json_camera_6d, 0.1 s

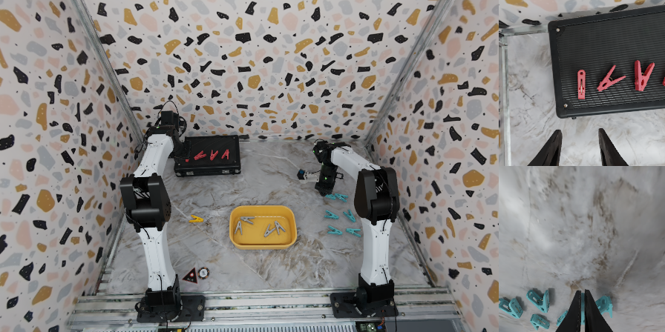R 312 116 1001, 8 70 71, 44 -67 60, 3. L -276 -49 973, -4 20 98, 100 5 3, 41. Camera 879, 2 -64 -77
{"right": {"position": [0.312, 0.116, 1.001], "rotation": [-0.894, -0.263, 0.362, 0.440, -0.667, 0.602], "gripper": 0.003}, "left": {"position": [-0.276, -0.049, 0.973], "rotation": [0.043, -0.979, 0.199, 0.998, 0.050, 0.031], "gripper": 0.041}}

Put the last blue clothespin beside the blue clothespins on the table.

{"right": {"position": [0.310, 0.111, 1.000], "rotation": [-0.894, -0.274, 0.355, 0.442, -0.673, 0.593], "gripper": 0.000}, "left": {"position": [-0.276, -0.048, 0.973], "rotation": [0.042, -0.979, 0.200, 0.998, 0.049, 0.032], "gripper": 0.042}}
